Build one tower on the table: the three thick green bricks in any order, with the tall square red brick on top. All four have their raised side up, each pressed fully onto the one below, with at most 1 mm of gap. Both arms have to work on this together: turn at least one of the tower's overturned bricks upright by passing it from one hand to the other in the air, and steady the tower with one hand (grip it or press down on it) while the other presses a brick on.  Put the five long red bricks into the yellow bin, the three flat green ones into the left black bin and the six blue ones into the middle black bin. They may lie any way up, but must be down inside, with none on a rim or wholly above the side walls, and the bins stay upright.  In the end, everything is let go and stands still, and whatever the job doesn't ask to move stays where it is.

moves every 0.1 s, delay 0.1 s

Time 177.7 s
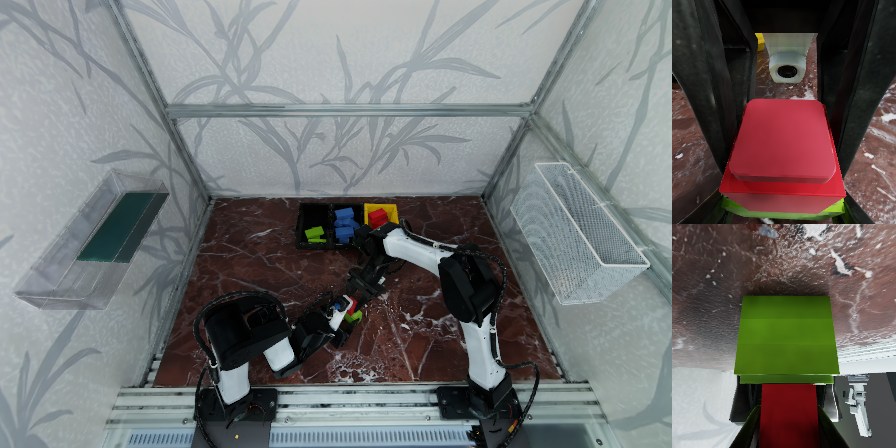C551 R509698341451571450571500430032 L509709342566540564570499429063

hold
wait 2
R502508503501500498490
R504516506502500497490
R505521509504500496490
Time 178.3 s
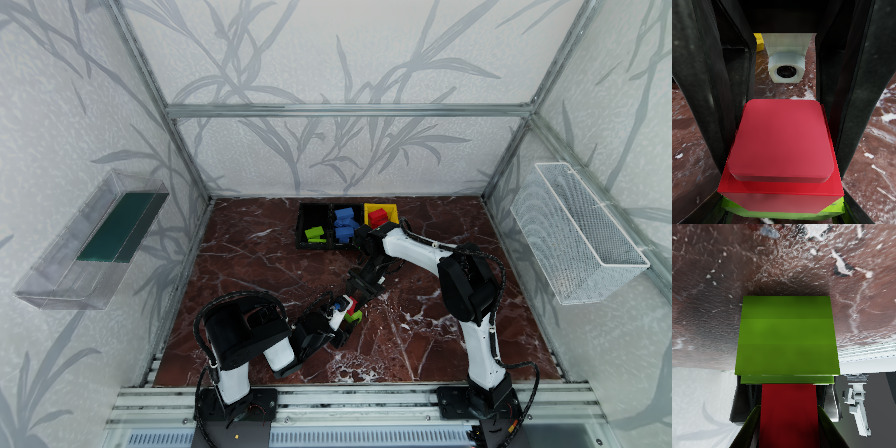C551 R508698341451571449572499430032 L509709342566540564570499429063

R506526511505500495490
R509533511505499493490
R511539510506499490490
R512539505504498490490
R512535501503498490490
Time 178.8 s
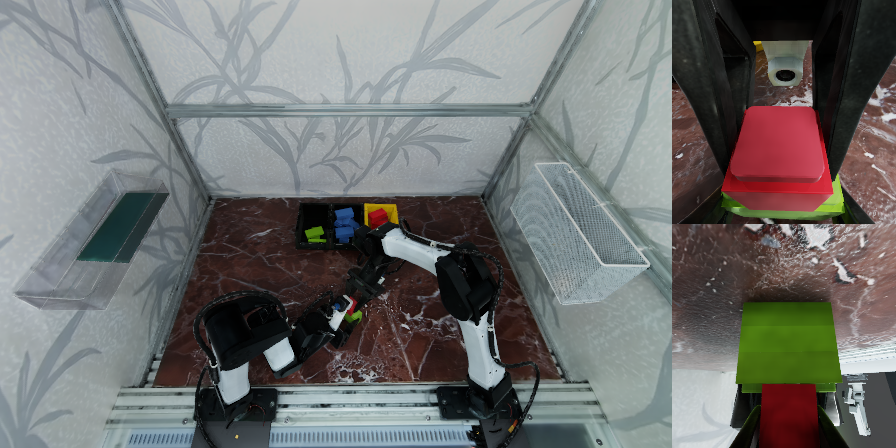C551 R509700342452571449572499430031 L509709342566540564570499429063

R507518499502499495490
R501501498501500500490
R501501499
R501502499
R501503499
R502503499
R502503499
R502503499
R501503499
R501502499
R501502499
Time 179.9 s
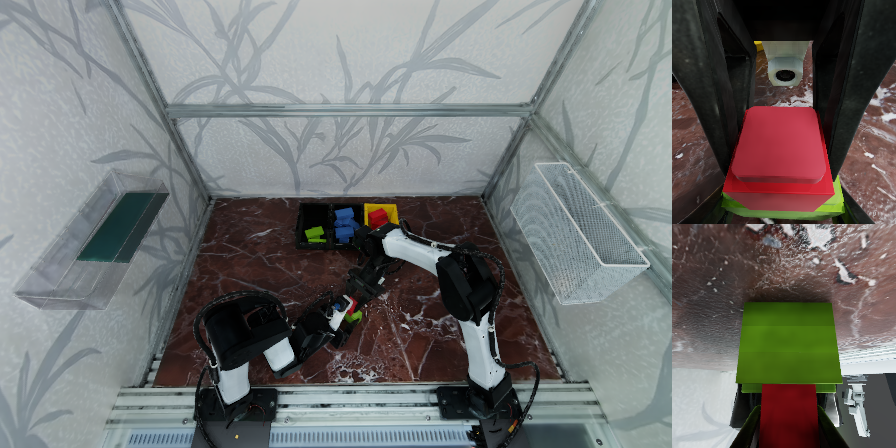C551 R509700342451571450572500430031 L509710342566540564570499429063

R501502500
R501502500
R501502499
R501502499
R500500500500500499514
R500498500500500500511
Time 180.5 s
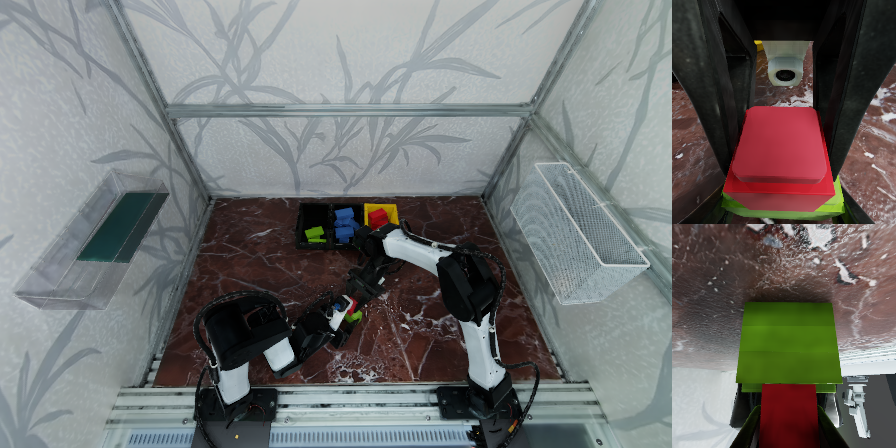C551 R509700341452572450572500431037 L509709342566540564570499429063

R501498499499499500518
R500494500498500502508
R505484506498500502505
R511477509497500502500
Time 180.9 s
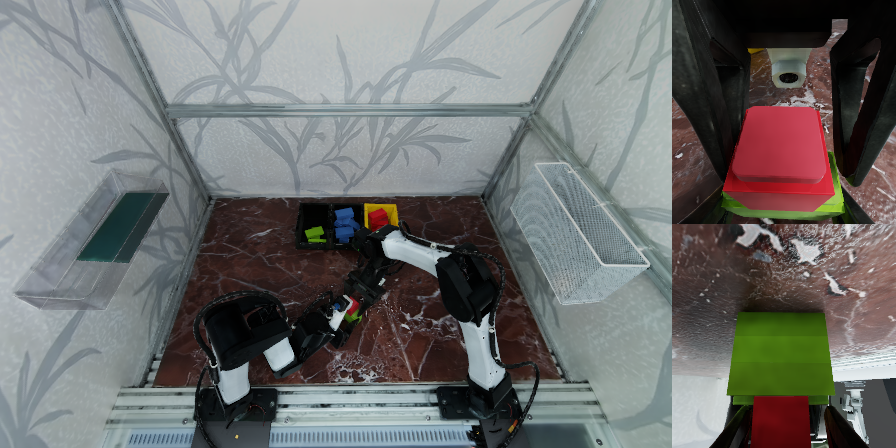C551 R510701341455574450573499432049 L509709342566540564570498429063

R521466520502498503500 L500500500500500501514
R529460529506497504500 L500499500500501501510
R543468524519492504500 L499499500500500501516
R553478513530487504500 L499497500500500500507
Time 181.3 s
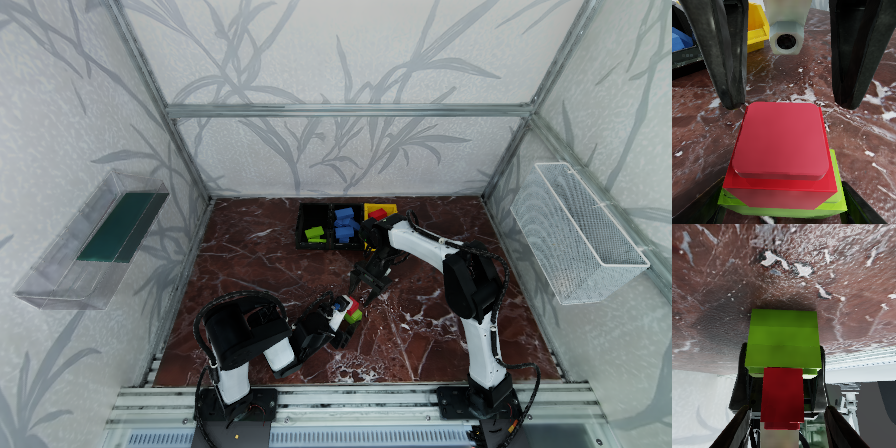C551 R520696348457579456576506435049 L508710341565542563570499429078

R561481500538481502500 L493494494501500500505
R561479504544478503500 L487491489500500501500
R558480510546475501500 L478491480
R560485513545474498500 L474491475498500503500
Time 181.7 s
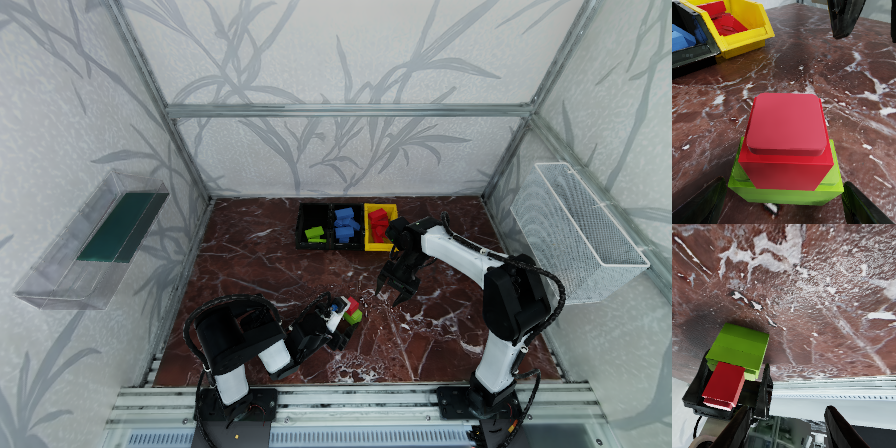C551 R538692344464590476586522454049 L505708339566541563570499429080

R560487512544472494500 L472496477495499505500
R560486512543471491500 L470501484493497507500
R560485511542470488500 L468507492489495510500
R559484512541470486500 L463515494485494513500
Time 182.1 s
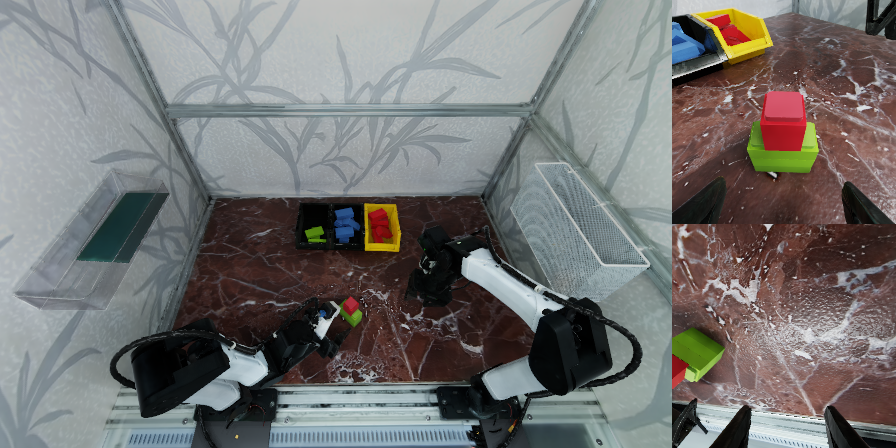C551 R559691342476597505596524487049 L499701333566541563570497428080

R556485511537472484500 L459516497482492514500
R551484510534474483500 L460513496480493514500
R538485511527480487500 L458508496478493514500
R527485511521484490500 L455506494477492514500
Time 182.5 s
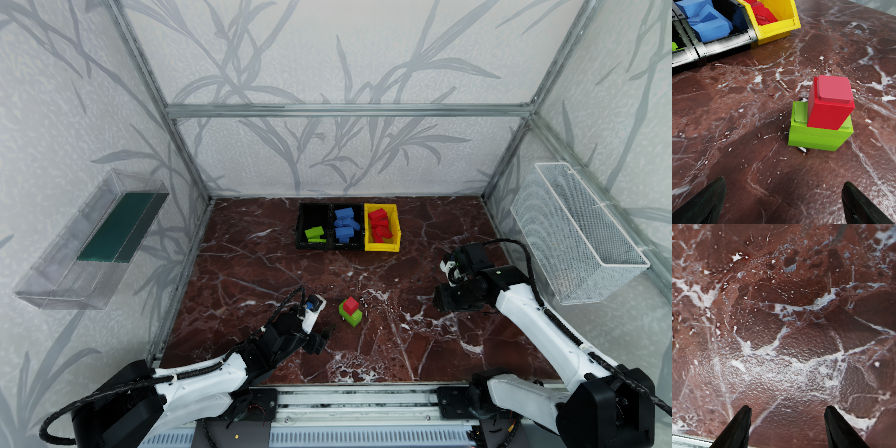C551 R577691340489595530599508514049 L487699335556554564578494437080

R515486512515489495500 L447503493474490515500
R507487511512493498500 L442502491472489516500
R502487511509496500500 L434495493471486517500
R499487511508497502500 L430490493470485517500
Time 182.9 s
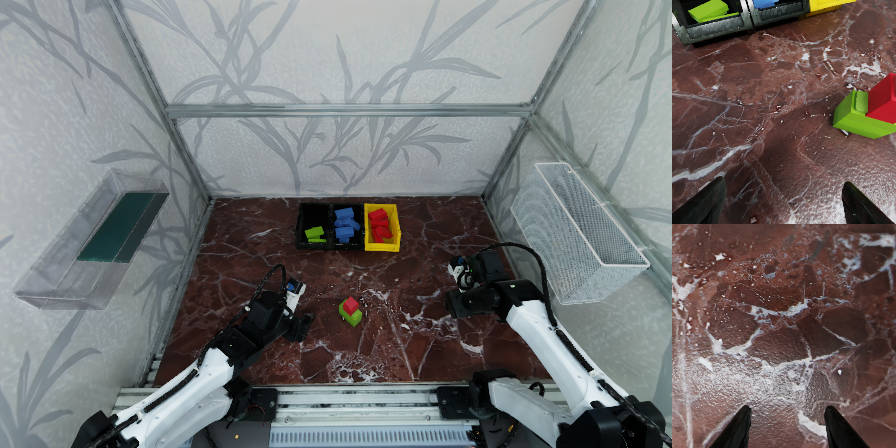C551 R581691340493593536598499522049 L469694339537571560589491455080

R498487511507498503500 L434488494473485516500
R497487511507499503500 L441490494475486515500
R497487510507499504500 L457496492480491511500
R497488509506499503500 L468496493486493508500
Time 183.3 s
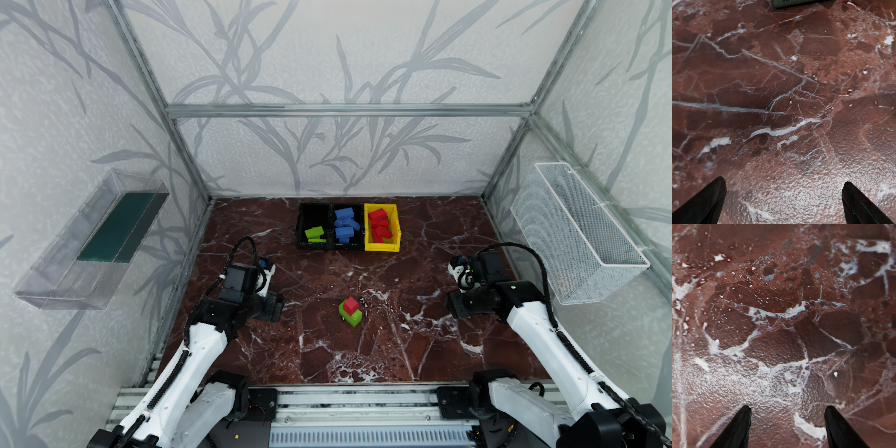C551 R582690341493592539597498523049 L448689342514588546597496478080

R497489507505499503500 L480496494492497506500
R496492506503499503500 L488495496495499504500
R497493504 L493496498497500503500
R498495503 L494497498498500503500
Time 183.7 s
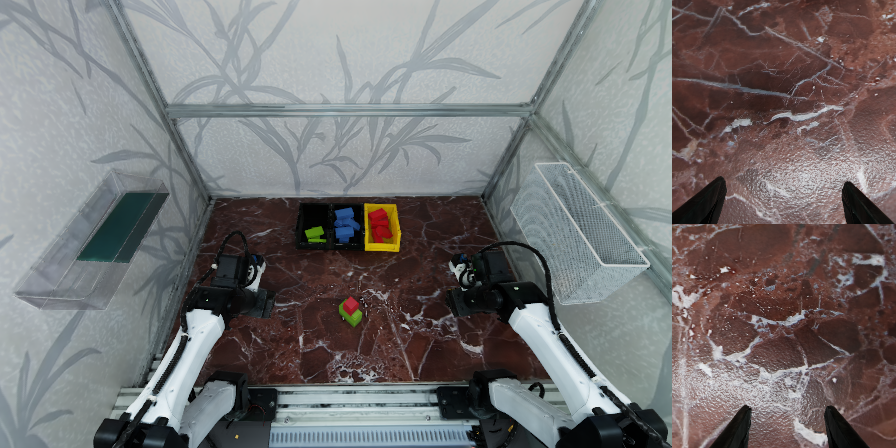C551 R581688343490590541597500523049 L445688341511590542598497480080

R499498501 L496497499
L496497499
L496497500
L496496500
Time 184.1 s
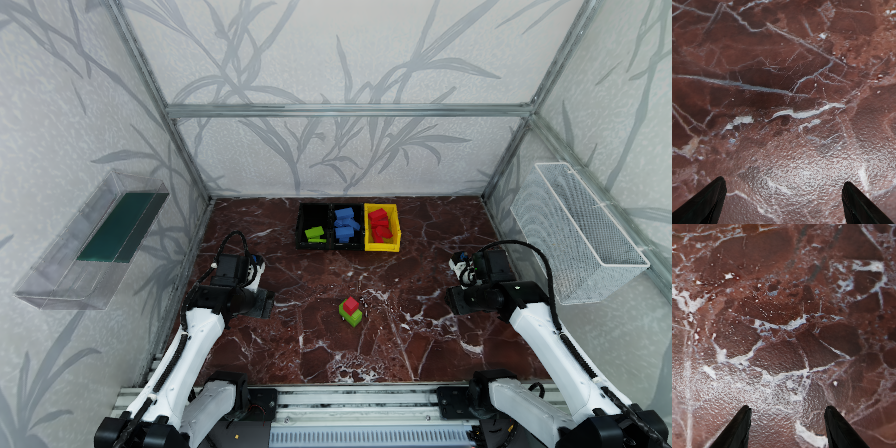C551 R581687343490590542597500524049 L445688341511591541598497480080

L497497500
L498498500
hold
hold
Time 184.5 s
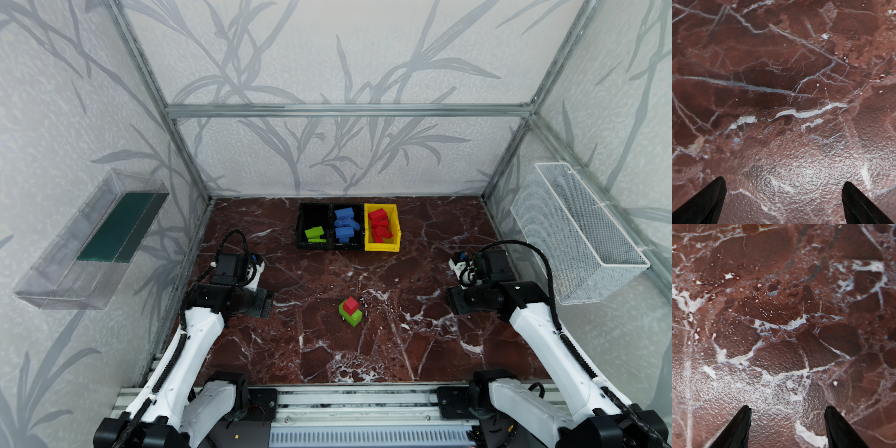C551 R581687343490590542597500524049 L444687341509591541598499480080

hold
hold
hold
hold
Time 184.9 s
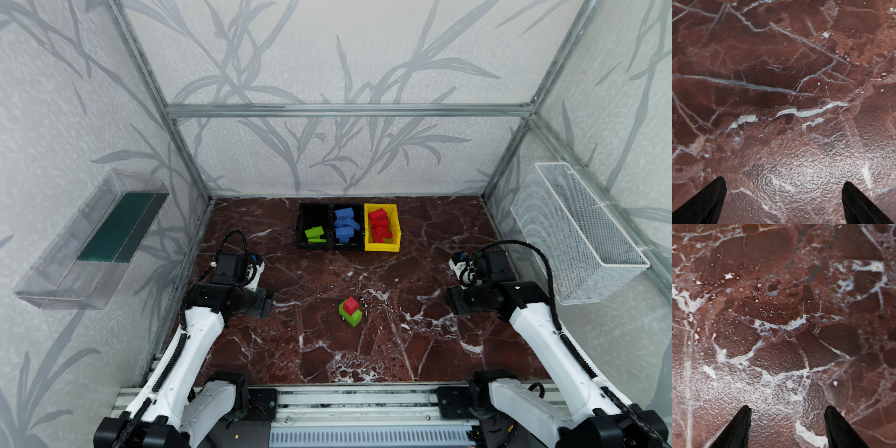C551 R581687343490590542597500524049 L444687341509591541598499480080

hold
hold
hold
hold
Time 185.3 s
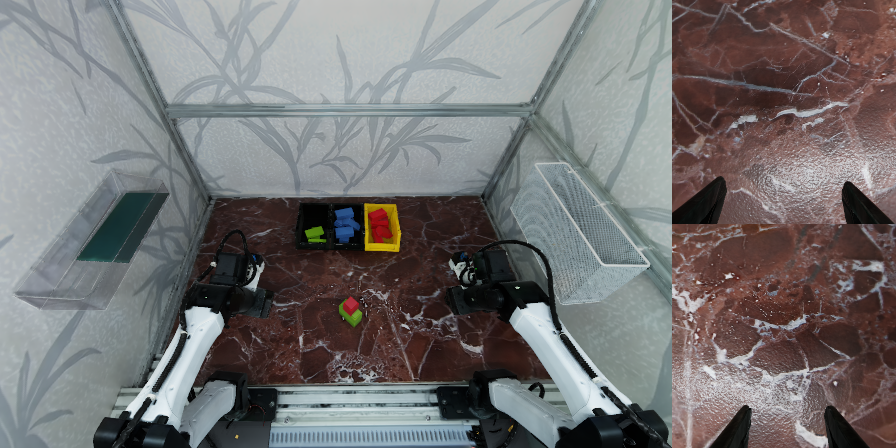C551 R581687343490590542597500524049 L444687341509591541598499480080

hold
hold
hold
hold
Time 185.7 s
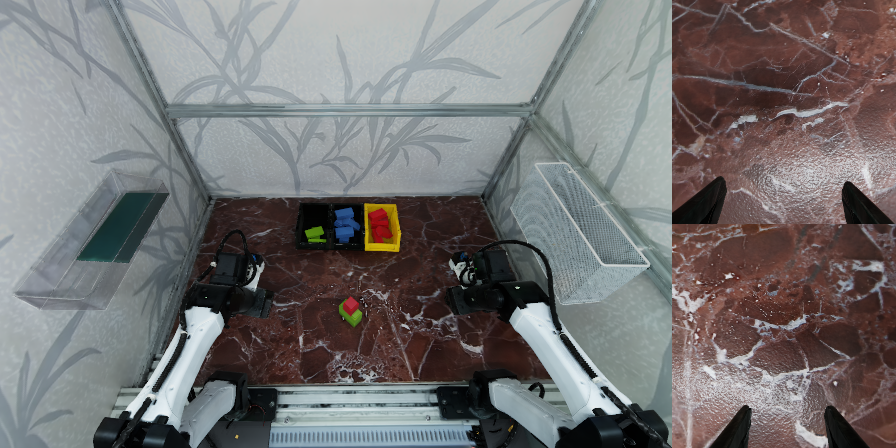C551 R581687343490590542597500524049 L444687341509591541598499480080

done
